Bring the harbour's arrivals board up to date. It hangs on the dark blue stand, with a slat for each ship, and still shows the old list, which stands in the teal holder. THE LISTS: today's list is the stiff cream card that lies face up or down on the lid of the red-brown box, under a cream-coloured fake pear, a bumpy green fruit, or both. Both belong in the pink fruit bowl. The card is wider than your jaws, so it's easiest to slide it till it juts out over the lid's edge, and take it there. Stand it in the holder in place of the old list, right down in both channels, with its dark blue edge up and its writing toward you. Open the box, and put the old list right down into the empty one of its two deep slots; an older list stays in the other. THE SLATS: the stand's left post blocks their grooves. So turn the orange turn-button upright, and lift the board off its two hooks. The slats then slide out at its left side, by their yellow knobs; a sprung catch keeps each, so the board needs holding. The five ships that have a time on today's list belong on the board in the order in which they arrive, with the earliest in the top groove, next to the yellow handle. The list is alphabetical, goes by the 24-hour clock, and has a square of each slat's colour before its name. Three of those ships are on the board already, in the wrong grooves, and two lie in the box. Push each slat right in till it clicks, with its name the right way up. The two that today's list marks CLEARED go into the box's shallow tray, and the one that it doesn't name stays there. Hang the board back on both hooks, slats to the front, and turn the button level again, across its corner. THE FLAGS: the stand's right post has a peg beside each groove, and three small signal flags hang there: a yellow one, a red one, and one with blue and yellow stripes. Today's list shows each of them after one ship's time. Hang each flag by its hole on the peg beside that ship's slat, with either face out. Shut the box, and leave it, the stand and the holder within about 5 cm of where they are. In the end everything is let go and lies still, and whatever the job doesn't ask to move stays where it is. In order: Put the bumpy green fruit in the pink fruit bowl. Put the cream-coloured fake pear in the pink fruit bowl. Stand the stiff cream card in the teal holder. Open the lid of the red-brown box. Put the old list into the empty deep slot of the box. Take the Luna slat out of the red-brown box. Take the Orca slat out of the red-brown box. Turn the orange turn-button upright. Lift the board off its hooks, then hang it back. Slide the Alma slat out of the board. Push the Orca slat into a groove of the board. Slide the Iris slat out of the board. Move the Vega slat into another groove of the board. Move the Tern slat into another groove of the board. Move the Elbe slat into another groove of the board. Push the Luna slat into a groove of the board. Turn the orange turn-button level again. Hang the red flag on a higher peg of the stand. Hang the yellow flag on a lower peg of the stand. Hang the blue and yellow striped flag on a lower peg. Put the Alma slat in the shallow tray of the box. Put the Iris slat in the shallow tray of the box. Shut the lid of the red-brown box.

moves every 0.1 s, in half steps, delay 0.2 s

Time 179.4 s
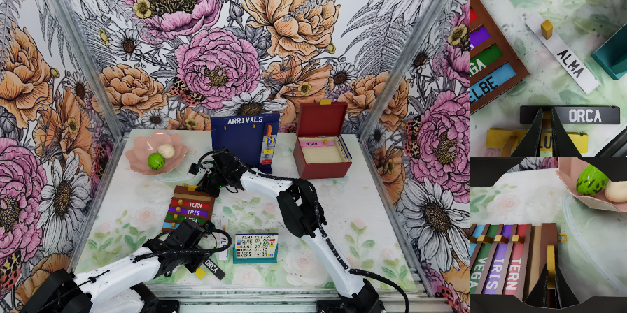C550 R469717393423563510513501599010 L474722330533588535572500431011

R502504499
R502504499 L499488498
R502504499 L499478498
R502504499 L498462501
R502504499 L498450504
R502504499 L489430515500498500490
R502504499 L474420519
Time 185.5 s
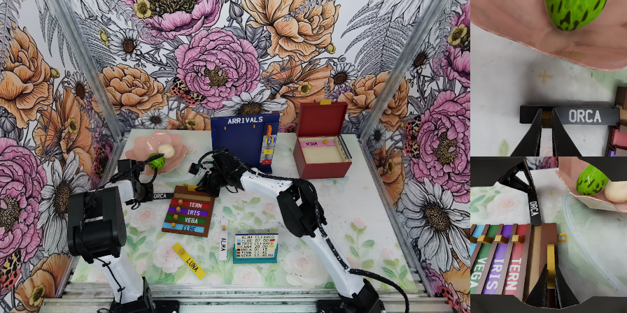C550 R469717393423563510513501599010 L417721385497587548600501504011

R502504499 L523502512497520497490
R503504500 L527504514498520494490
R503504500 L529506512499520493490
R503504500 L530506514498520491490
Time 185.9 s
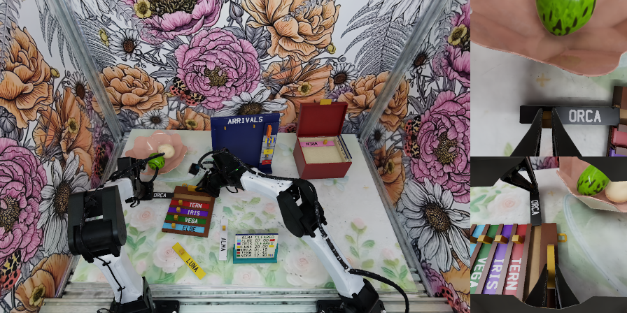C550 R469717392423563509513501599010 L417720387498587548600503498011

R503504500 L533506514498520491490
R503504500 L533506514498518491490
R503504500 L529506509498516491490
R503504500 L524506506498512491490
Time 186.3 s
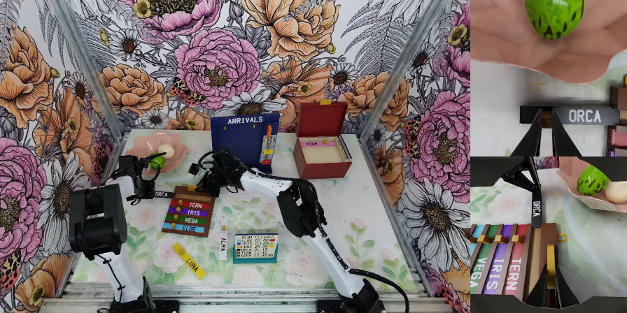C550 R469717392423563509513501599010 L418720388500588548600504492011

R503504500 L520506504498510491490
R503504500 L517506504499508493490
R502504499 L517506504499508493490
R503504500 L518506503498508491490
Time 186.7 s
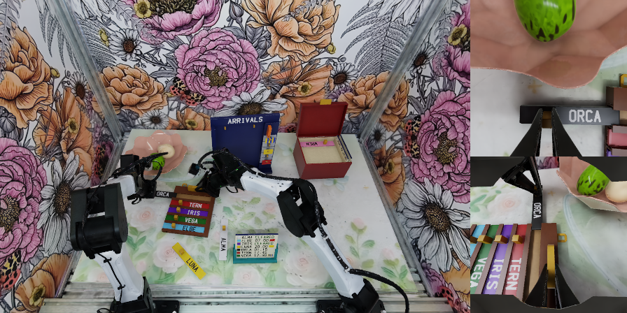C550 R469717392423563509513501599010 L419720389502588548599504490011

R503504500 L515504503499506493490
R503504500 L511502501500504494490
R503506500 L506500500
R503504500
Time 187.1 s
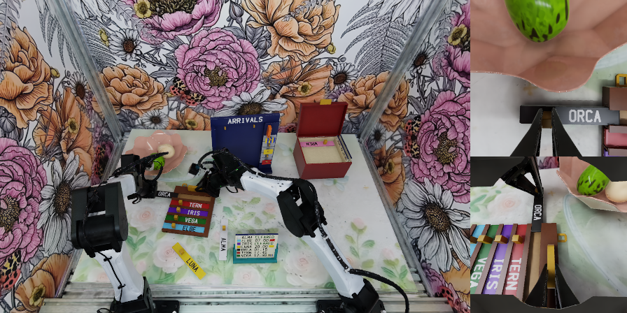C550 R469717392423563509513501599010 L421721389505588547599501487011

R503504500
R503504500
R503504500
R503504500 L505500496500500500514
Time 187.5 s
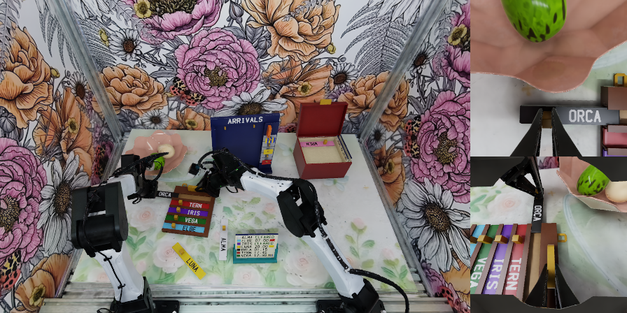C550 R469717392423563509513501599010 L421721389506588547599501487011

R503504500 L508502491500500500508
R503504500 L527502488500500497506
R503504500 L537502485499498496500
R503504500 L550504481498494494500
R503504500 L557500481498494491500
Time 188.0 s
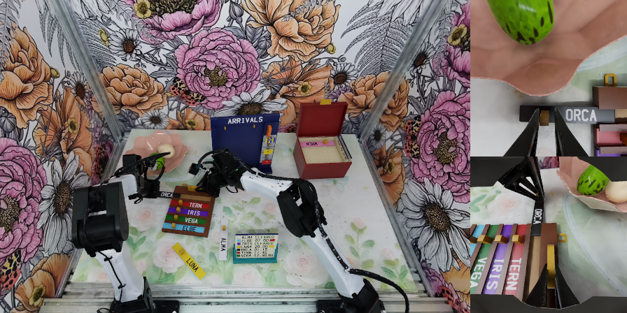C550 R469717392423563509513501599010 L425721390510587548599497484019

R503504500 L567502477495494488500
R503504500 L574504476496496485500
R503504500 L571504476494494487500
R503504500 L560500478497490490500
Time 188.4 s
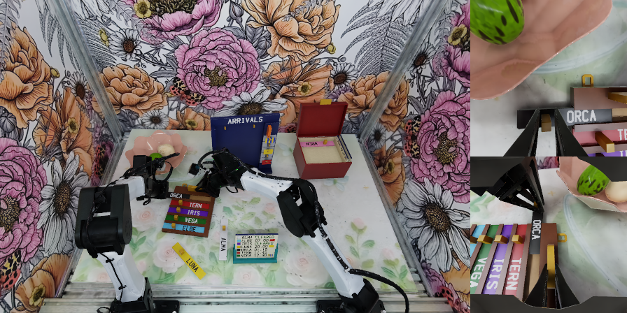C550 R469717392423563509513501599010 L433721389514587548598493483019

R503504500 L554500480497488490500
R503504500 L550500481498488491500
R503504500 L537502485498490494500
R503504500 L521502488499490498500
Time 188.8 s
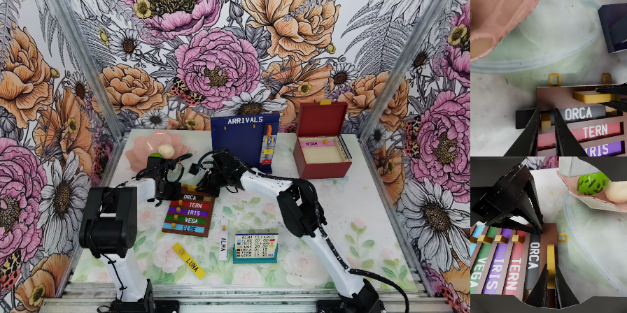C550 R469717392423563509513501599010 L449721387524586545597483482019

R502504499 L512502490498490501500
R503504500 L514502488500492503500
R503504500 L514502488500492506500
R503504500 L514502488501494504500
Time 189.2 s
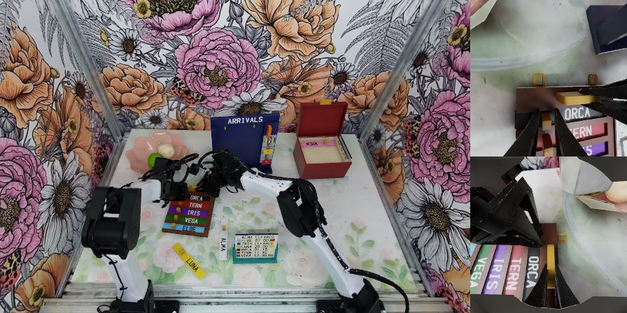C550 R469717392423563509513501599010 L454721386526585545596479484019

R503504500 L514502488501496504500
R503504500 L514502488
R503504500 L514502488
R503504500 L514502488
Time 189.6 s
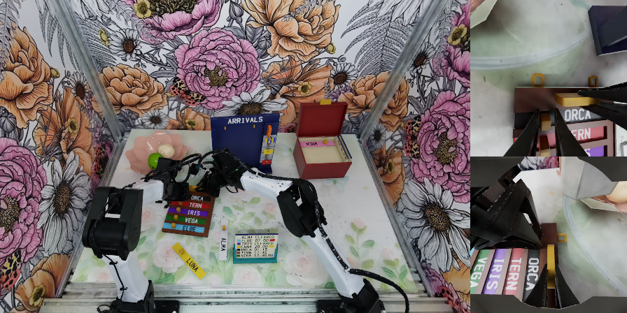C550 R469717392423563509513501599010 L455721386523586546597481486019

R503504500 L514500488
R502504499 L512500490
R503504500 L512500490
R503504500 L511500491
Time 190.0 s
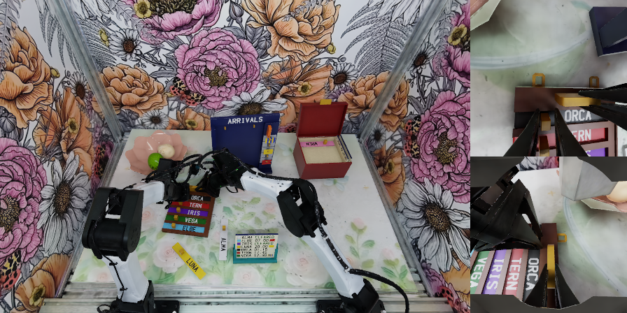C550 R469717392423563509513501599010 L455721386521586547598483488019

R503504500 L511500491
R502504499 L511500491496502495500
R503504500 L511502491496502495500
R503504500 L511502491496502495500
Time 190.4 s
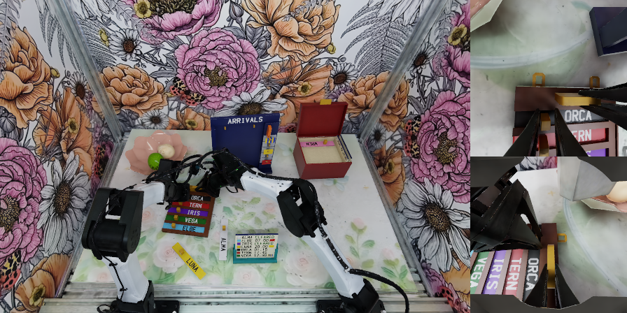C550 R469717392423563509513501599010 L455721386520585548598484488019

R502504499 L511502491496504495500
R502504499 L511502491496504495500
R501504502 L511502491496504495500
R501504502 L511502491495504497500
R501504502 L509502492496504495500
R501504502 L509502492496504495500
R503504500 L502496490496502495506
R501504502 L492490488497502497506
R501504502 L488474486
R501504502 L481460484
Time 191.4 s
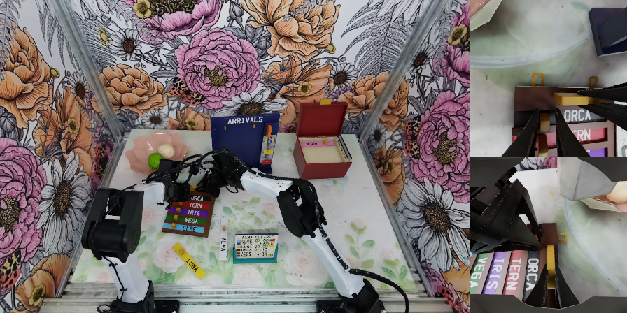C550 R469717392423563509512501599010 L455721386521585548598483488023

R501504502 L480452473497502500505
R501504504 L480446464
R501504507499506498491 L474466438501500507500
R501504507499506498491 L460492416500496516500
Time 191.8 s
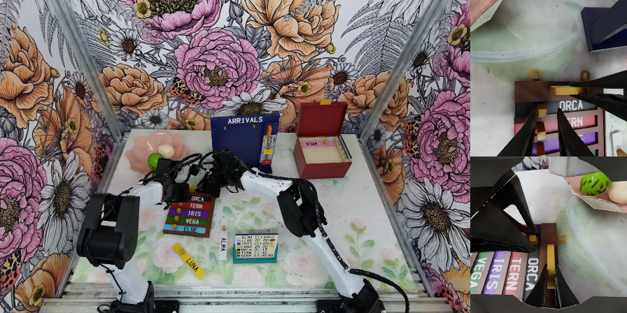C550 R469717392422563508510501599010 L456716382525585546597480486028

R500504506499506498491 L442516423498490523500
R500504506499506498491 L439518450499488524500
R500504506499506498491 L441510490502486524500
R500504506499506498491 L441506508504486523500
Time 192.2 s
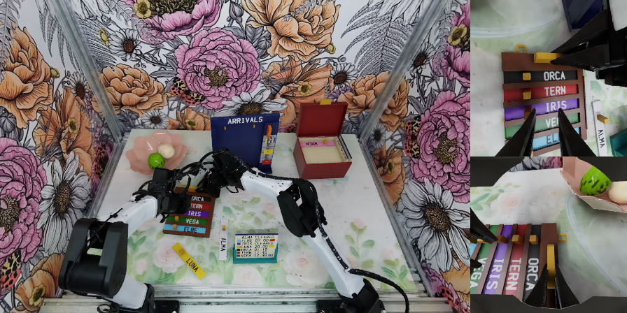C550 R469717392422563508510501599010 L459712368530585544595476481029

R500504506499506498491 L442504518504486523500
R500504506499506498491 L442504518504486523500
R500504506499506498491 L442506518504486523500
R500504506499506498491 L440504519507486523500
R501504507499506498491 L446504517505486522500
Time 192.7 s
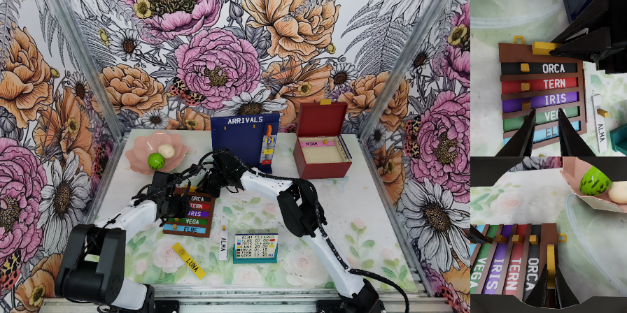C550 R469717392422563508510501599010 L459713365530585543595476481029

R500504506499506498491 L455502515504488517500
R500504506499506498491 L468502512503490513500
R500504506499506498491 L479500510502494509500
R500504506499506498491 L488500508502496506500
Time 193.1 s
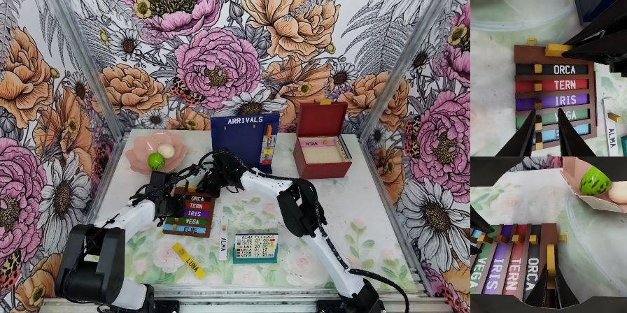C550 R469717392422563508510501599010 L454713366523586545597483484029

R501504507499506498491 L495498507
R501504507499506498491 L500498506
R500504506499506498491 L502498506
R500504506499506498491 L504498505
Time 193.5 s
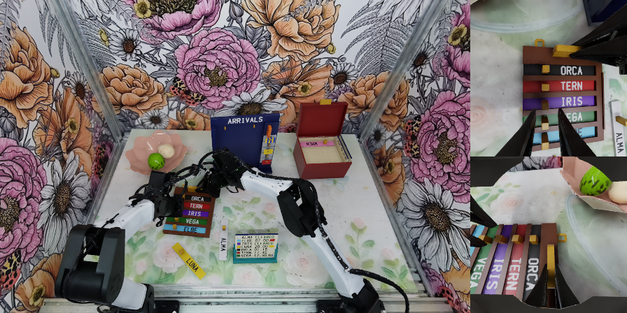C550 R469717392422563508510501599010 L452713367519587546598486486029

R500504506499506498491 L504498505
R500504506499506498491 L504498505
R500504506499506498491 L503498503
R500504506499506498491 L503498503
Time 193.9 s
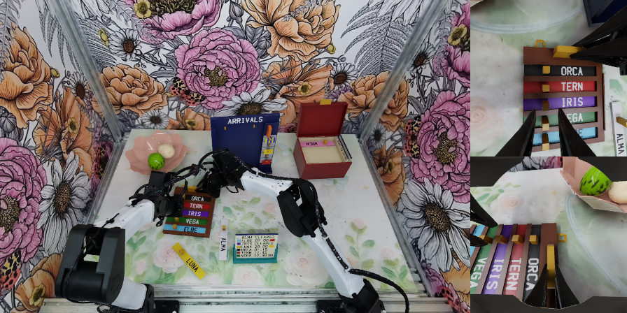C550 R469717392422563508510501599010 L452713367518587546598487486029

R501504507499506498491
R500504506499506498491
R500504506499506498491
R500504506499506498491 L502508499
R501504507499506498491 L502516499
R500504506499506498491 L500526497500498500500
R500504506499506498491 L500532494
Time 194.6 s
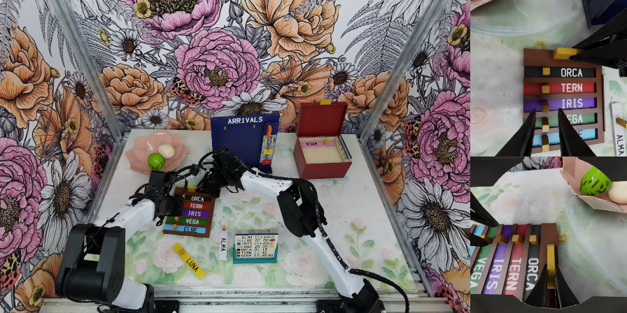C550 R469717392422563508510501599010 L452713368519587547598487486029

R501504507499506498491 L498532488497496500500
R500504506499506498491 L498532488
R500504506499506498491 L499530490
R500504506499506498491 L499528490
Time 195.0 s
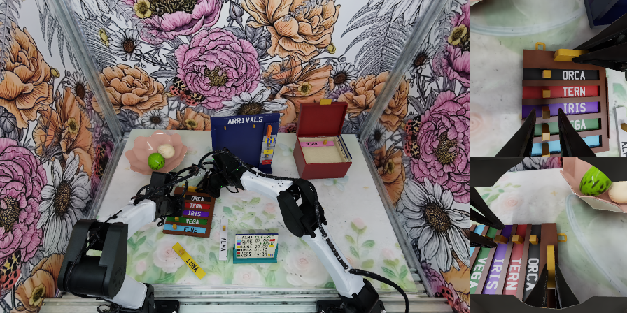C550 R469717392422563508510501599010 L452716369519586548598486486029

R500504506499506498491 L498532488
R501504507499506498491 L501532489
R500504506499506498491 L500528487
R500504506499506498491 L500522484
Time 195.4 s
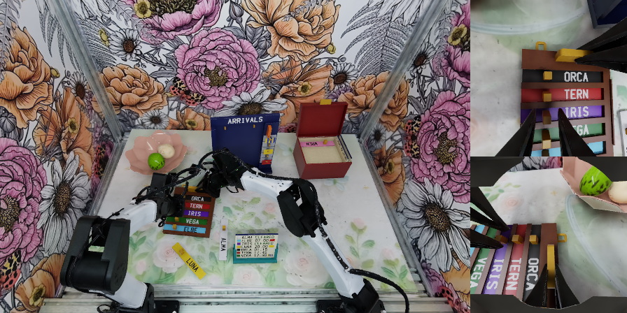C550 R469717392422563508510501599010 L452718370519586548598486487029

R501504507499506498491 L500518484
R500504506499506498491 L500516484
R500504506499506498491 L500518482
R500504506499506498491 L500518482494498500500
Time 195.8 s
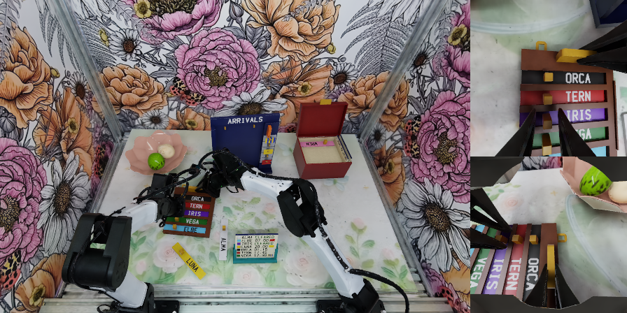C550 R469717392422563508510501599010 L452719371519585549598486487029

R500504506499506498491 L500516484
R501504507499506498491 L501508492
R501504507499506498491 L500502497
R500504506499506498491
